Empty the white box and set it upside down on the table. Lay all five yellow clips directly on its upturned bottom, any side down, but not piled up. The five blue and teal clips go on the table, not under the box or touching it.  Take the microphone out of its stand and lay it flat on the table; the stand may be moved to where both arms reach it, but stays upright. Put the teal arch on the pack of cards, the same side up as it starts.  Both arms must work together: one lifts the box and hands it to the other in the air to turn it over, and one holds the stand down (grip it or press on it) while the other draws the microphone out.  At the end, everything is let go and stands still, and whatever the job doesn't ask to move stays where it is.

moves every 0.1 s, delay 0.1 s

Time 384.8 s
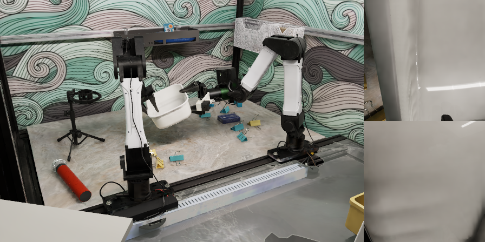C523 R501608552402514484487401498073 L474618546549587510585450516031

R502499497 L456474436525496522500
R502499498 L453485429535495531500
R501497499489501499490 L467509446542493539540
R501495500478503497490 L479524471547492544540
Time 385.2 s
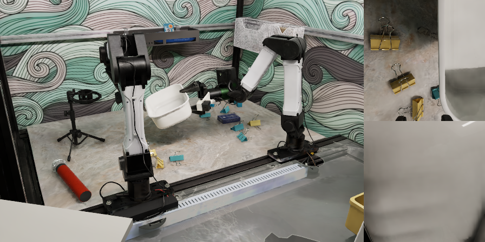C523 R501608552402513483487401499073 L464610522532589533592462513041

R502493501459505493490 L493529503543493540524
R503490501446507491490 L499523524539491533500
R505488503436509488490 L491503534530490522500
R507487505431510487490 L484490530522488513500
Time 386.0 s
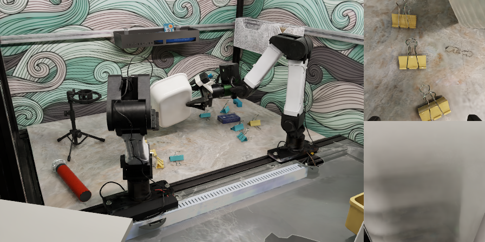C523 R504604554402513485480452585073 L467622518497571571600498506074

R512504511424512484490 L492497505504496502500
R512506510425513484490 L494499503502497501500
R512510509425514484490 L497502501
R512513509425515483490 L499502500
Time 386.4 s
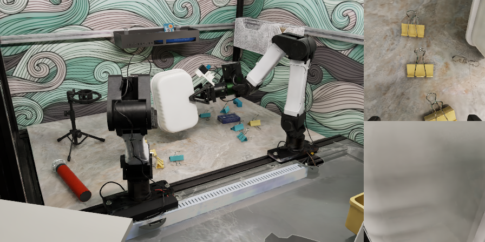C523 R508606558403518486491523597073 L464620520492567574599500510074

R511520507426516482490 L500503499
R509526505427518481490 L501503499
R506537502429519479490 L501502499
R504549501430520476490 L501502499
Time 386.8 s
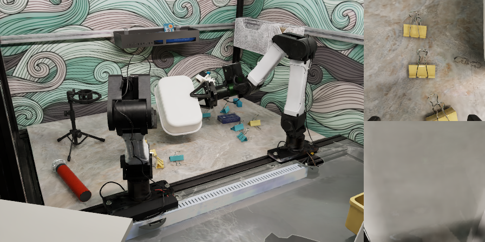C523 R511610561403523488509574566073 L464620520492567574599500511074

R502560501447516480490
R502563502464512485490
R502542503481508492490
R502520502492505497490
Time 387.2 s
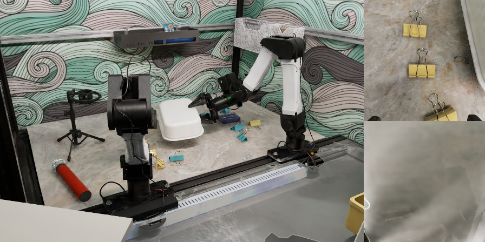C523 R512628561408537485536593509073 L464621520492567573599500511074

R499500503
R498495504502501502490
R499498503
R500499502
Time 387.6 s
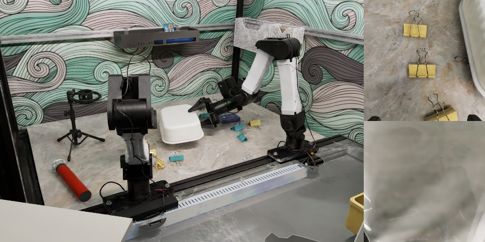C523 R512631561408537486537593504073 L464621520492567573599500511074

hold
hold
hold
hold
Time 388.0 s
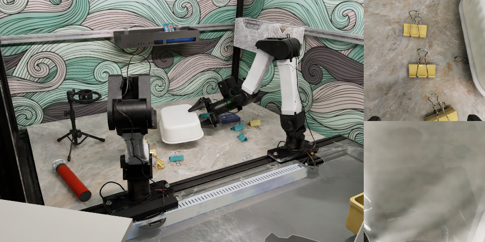C523 R512631561408537486537593504073 L464621520492567573599500511074

hold
R500509500 L499508507493501500500
R500519500 L498515514486501499500
R501528500 L496524526475501498500
R502533498 L495526536468502497500
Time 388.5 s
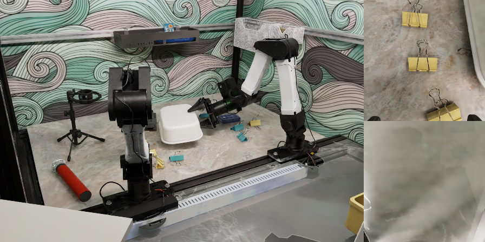C523 R512631562408536487536593505073 L464624520492573568599500511074

R503523498 L495530541466503497500
R501510499 L495536538464503497500
R500501499501500500518 L498539523473503497500
R498498497501500498518 L500538509482502498500
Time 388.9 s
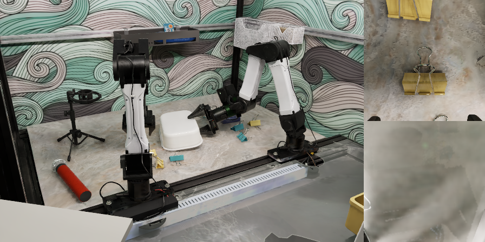C523 R512638562408536487536593505074 L461638536496594533600501510074

R499500497500500497514 L501531498491502499500
R500501498500500497500 L501526502496501499500
R511504499500500491500 L500519506
R522506501501500484500 L500515506
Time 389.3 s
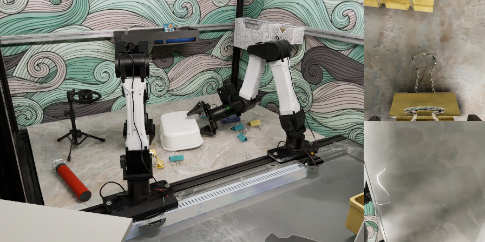C523 R511637562408537487536593506089 L461648537497598522600501509074

R531497503501501479500 L501509504
R537491504501501475500 L501507502
R537475502502501471500 L502507500
R537464497501500467500 L502507499
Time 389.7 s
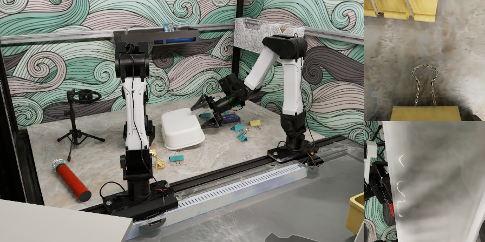C523 R517629565412547492546588512089 L461650538497597524600501509074

R558478498505502462500 L502507499498501500464
R582500501508504457500 L502507499498501500464
R603524502510505454500 L502506497497501500481
R610531503511505453500 L502504495497501500490
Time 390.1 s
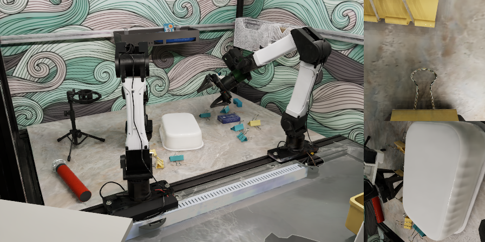C523 R528613571425566506565573522089 L461650539497597525600500509049

R607525504514503456485 L502491495498501500489
R603517506517501458485 L502477494498501500489
R600513507518501460491 L510457500499500500490
R599514506516500460500 L518438509
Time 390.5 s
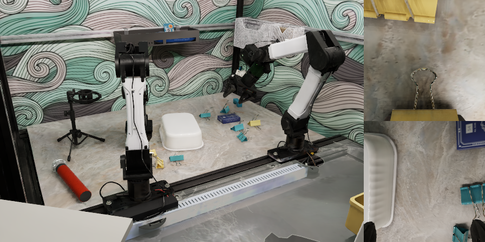C523 R557614578453583528587540527075 L461649538498597522600500509049

R587517501511500464500 L526422523504498500490
R574517499508499468500 L533418527504497500490
R547516493502498477500 L539429525501495500490
R527515489497497485500 L542440524498493500490
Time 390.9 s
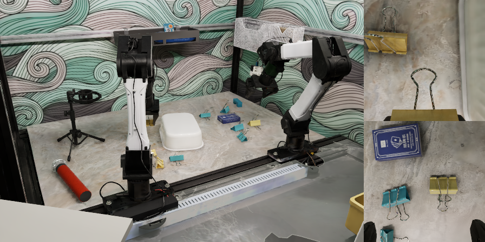C523 R581614583478585548596509528075 L469627548499596529600499508049

R513514488494497490500 L546462528496493501490
R510515487493499493500 L548481529493492501490
R508515486492500495500 L541492523493492502490
R508515486492500495500 L533493519494492502490
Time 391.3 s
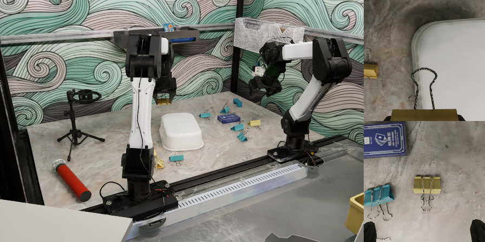C523 R584614584483585550595502531075 L483613561499595532600498509049

R507513487493500496500 L516493506496493502490
R505510490494500497500 L504494499497494502490
R503506494496500499500 L497496492497496502490
R501503497 L496496495498497502490
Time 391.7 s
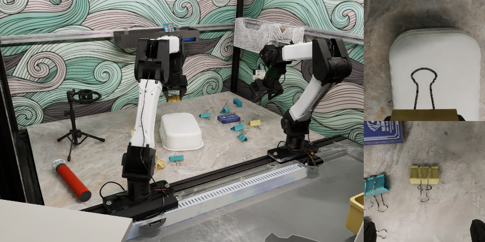C523 R586617581486588545595499531075 L493613566498596528599498513049

L497495498500498502490
L497495499500498502490
L498495500
L499496501
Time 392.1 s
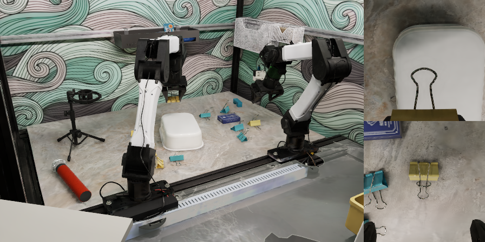C523 R586618580487589543595499531075 L492612565497596526599499515049

hold
hold
L501503499
L501502500
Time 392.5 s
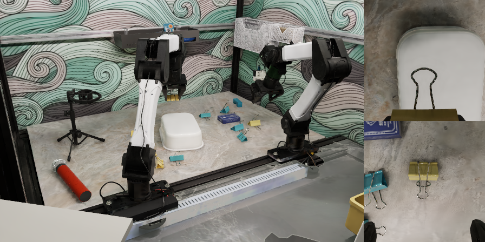C523 R586618580487589543595499531075 L492611566496596527599500516049

hold
hold
R498513505496501499500 L500509498500502500490
R497527509492502497500 L501518495500504500490
R496549515485503495500 L501530493500507500490
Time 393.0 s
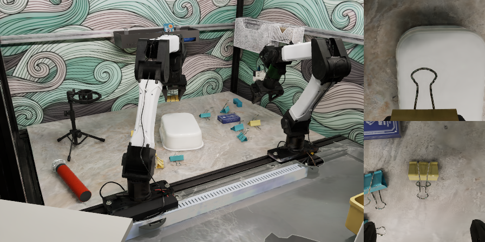C523 R586618580487589543595499531075 L492612566496596526599500516049

R496562520482504494500 L502529493502509500490
R495561521486504496500 L504520499506508498490
R495552522493504498500 L505512505509506497490
R494534522501503500500 L506506509510504497490
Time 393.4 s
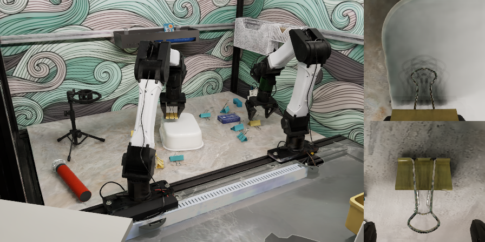C523 R585639583494598520595500530075 L491629560494598517599504511049

R495526519504503501500 L506505510509503497490
R497517514504503501500 L505502508507503497490
R498512511504502501500 L503504504505503497490
R499506508503502500500 L503503500503503498490
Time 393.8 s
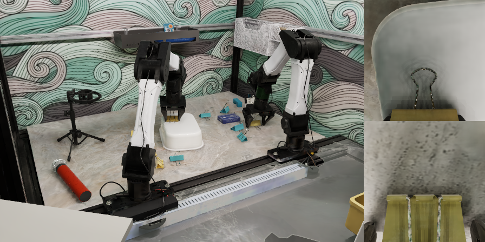C523 R584649587494598519596500529075 L491633563495597524599502510049

R499505505 L504503499502502498490
R500506502 L504503499501502498490
R501506502 L503503498
R501506502500503500463 L502503498500502498514
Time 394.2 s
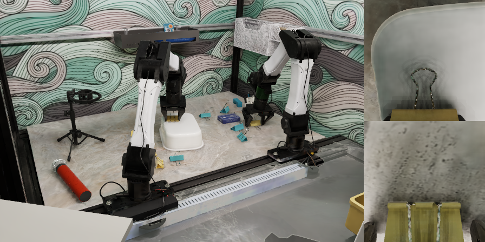C523 R584649588494598521596500529075 L492633563496597526600502509049

R501506502500502500463 L502503497500502498513
R501506499499502499480 L503503497500502499510
R501506498499502499490 L502503496
R501506498498502499490 L502503496
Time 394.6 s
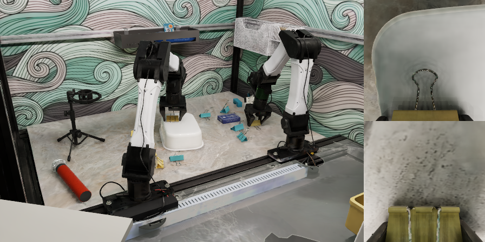C523 R583649589493597522596500529049 L492633564496596527600502509061

R502506498498502499490 L501503496
R502505498 L501503496
R502506498 L501503496
R500490497499501499490 L501488497
R499475496500500499490 L501474497500501499500
R479458493500489499490 L498451496
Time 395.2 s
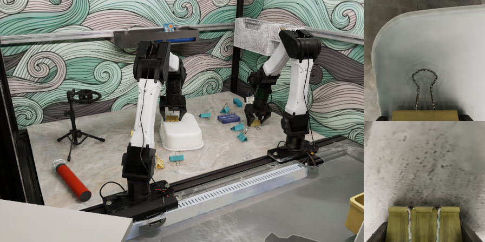C523 R583649589493597522596500529049 L492633563496596527600502509061

R459442493501478499490 L494429497
R439434493502467500490 L468437491503500499513
R435436487500461499490 L440456480504498500513
R436443480497459498490 L418481470502496501507
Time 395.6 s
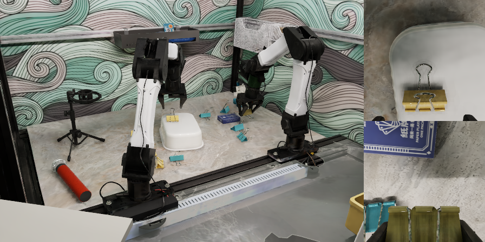C523 R570634589489597524587498549049 L489619564497596529600500509070

R436447477496458496490 L414494473503496501500
R432463475495457495490 L433498485506500500500
R428475474494457495490 L449498493508502500500
R426484473495456495490 L474492501509504500500
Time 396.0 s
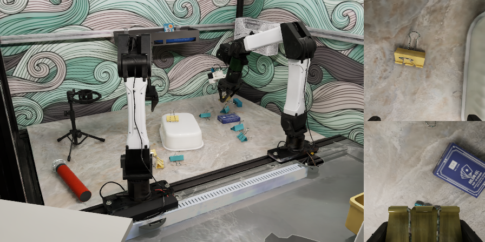C523 R549619587481596520563496578049 L462620554493596526598502518073

R424487475496456496490 L491486505508505500500
R424486476497457497490 L502483507508505500500
R425485477497457497490 L504482505507504500500
R437487478497462497490 L503483504506502500500
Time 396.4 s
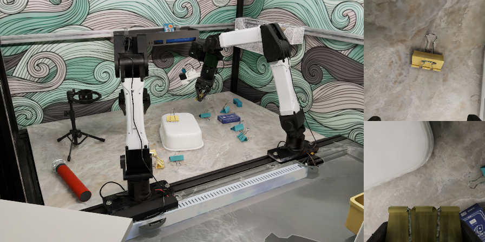C523 R518615581478597508518496598049 L455622553494596528599501517073

R451490478497467496490 L503484502505502500500
R478493481496478496490 L503487502504501500500
R497495484496487496490 L502492502
R508496487496493496490 L501498501
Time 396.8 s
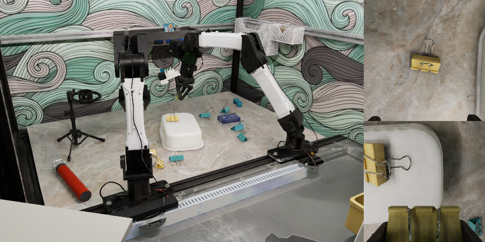C523 R500613578477597502489495599049 L455618554494594533599501516073

R507495490496496497490
R504494492497497499490
R502494493498498500490
R501496495
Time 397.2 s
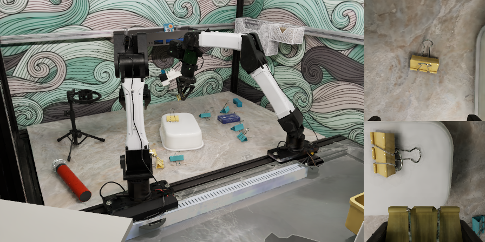C523 R502613577480598499485498599049 L456618554494594533599501515073

R500497497
R500497498
R499497499
R499498499
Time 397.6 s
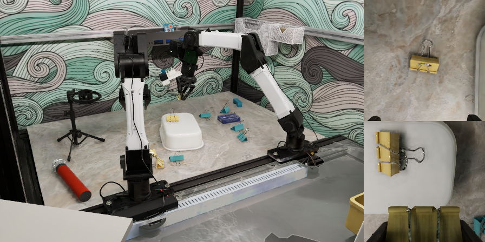C523 R502613576480598498484499599049 L456618554494594533599501515073

R499498499
R499498500
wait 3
R503512501500498500490 L499515503498503500500
R506526503500496500490 L499529505496506500500
R508541504500496500490 L498554509492511500500
R506544506501496501490 L499577510488515499500
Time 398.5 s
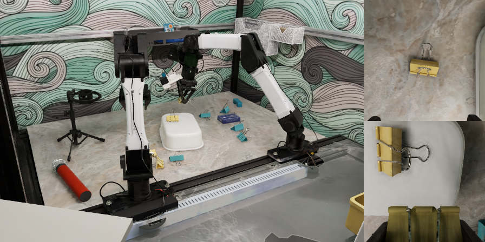C523 R503616575482598496483501599049 L456618555494594534599501513073

R499533509503498504490 L499582510488513499500
R495522510504499506490 L499574509491509499500
R494511510504500506490 L498553509496505499500
R497507508503500505490 L499540509
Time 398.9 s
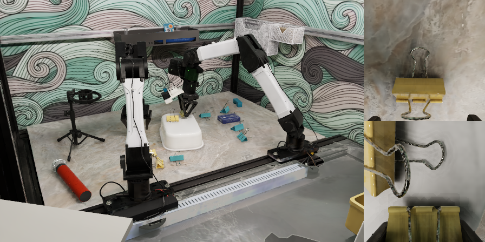C523 R505631574485599494479503598049 L456642559499597522600501501073

R499502507502500504490 L499529506
R501500505501500503490 L499524502
R503499504 L500519498
R504499503 L500516496497500499500
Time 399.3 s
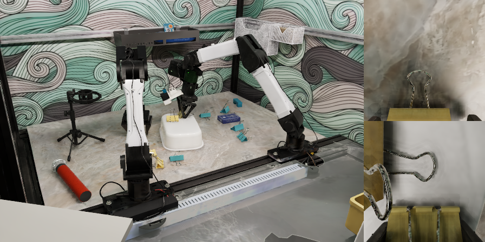C523 R503633576482598496478500598049 L455648562499597525600502499073

R505499503500501501514 L500515494496500499500
R505499503500501500514 L500515492496500499500
R505499502500501500511 L500515492496500499500
R503499502 L500514492496500499500
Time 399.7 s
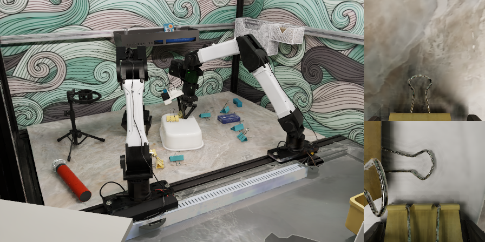C523 R504633576481598496479500598061 L455649563499597526600502499073

R502499500 L500513492496500499500
L500509494497500499500
L500509494497500499464
L500509494497500499464
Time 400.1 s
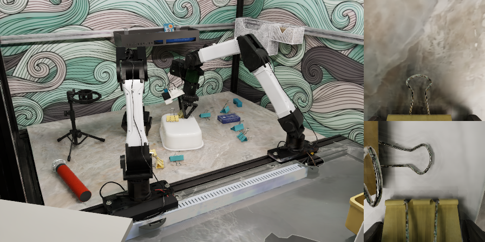C523 R504633576481598496479500598061 L455650563499597525600501499073

L500509494496500500481
L499509493496500500490
L499509493496500500490
L499509493496500500489
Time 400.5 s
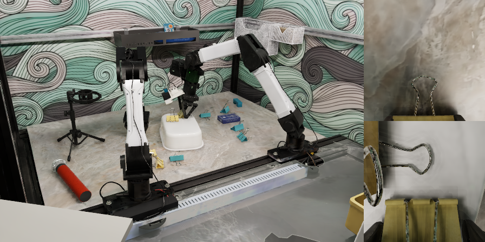C523 R504632576481598496479500598061 L456650563500597526600500499049

R500485500 L499509493496500500490
R500470500 L499509493496499500490
R504446504501503501500 L499495492497500500490
R510430507502506502500 L499482490
R536441520503520504500 L510463486497509501490
R559458533503534506500 L522445483498519501490
